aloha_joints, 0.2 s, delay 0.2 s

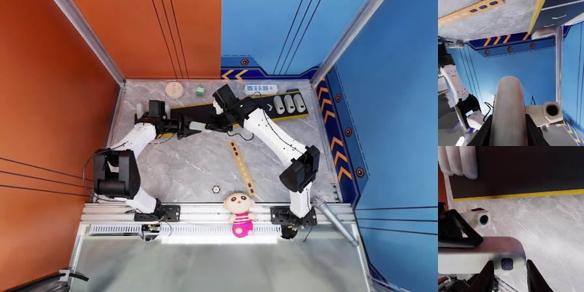R joints 41 122 118 -59 -20 41, 351 71 180, 11 53 -84, 10 -85 -52, 36. L joints -2 102 64 -23 78 -111, 351 126 180, 7 -98 -18, 99 4 15, 34. Camera 5 33 853, 36 0 -93, 2 -100 0
[-0.033, 1.786, 1.122, -0.404, 1.365, -1.943, 0.36, 0.714, 2.129, 2.051, -1.035, -0.345, 0.721, 0.38]

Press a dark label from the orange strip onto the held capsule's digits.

[-0.037, 1.801, 1.142, -0.441, 1.368, -1.904, 0.16, 0.698, 2.091, 2.074, -1.096, -0.352, 0.683, 0.40]
